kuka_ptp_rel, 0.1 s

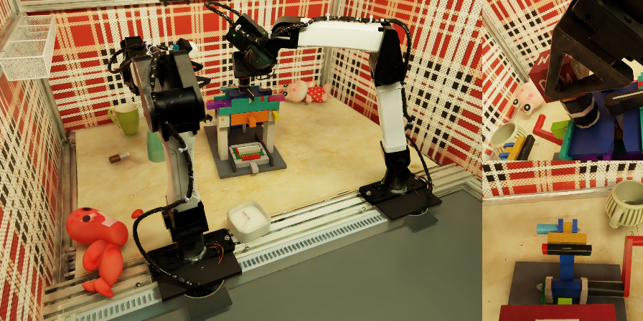R joints 58 108 111 -53 51 44, 356 18 301, 86 -8 -50, -10 -100 0, 47. L joints 2 85 67 -16 81 61, 334 154 313, 16 -98 -9, -89 -10 -45, 50. Camera -517 394 640, 75 -32 -58, -39 -92 0

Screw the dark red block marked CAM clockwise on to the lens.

R: PTP_REL {A1 0.04, A2 0.26, A3 0.29, A4 -0.46, A5 0.06, A6 0.47}
R: GRIP(88.3)
L: GRIP(49.9)
